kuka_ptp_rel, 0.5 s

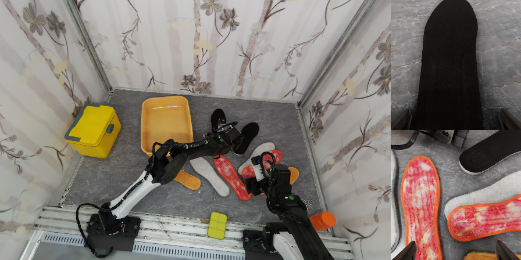R joints 7 43 19 -19 -13 -17, 236 -238 74, 64 30 -71, 47 -88 4, 82. L joints -51 149 120 -28 -36 -42, 460 -98 13, 74 3 -68, 3 -100 -1, 93. Camera -116 -13 892, 57 4 -82, 9 -100 2

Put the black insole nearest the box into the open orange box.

R: PTP_REL {A1 3.31, A2 0.53, A3 1.64, A4 -3.00, A5 -0.07, A6 -0.34}
R: GRIP(79.4)
L: PTP_REL {A1 -0.49, A2 -0.34, A3 -3.39, A4 2.57, A5 -1.03, A6 0.15}
L: GRIP(43.7)
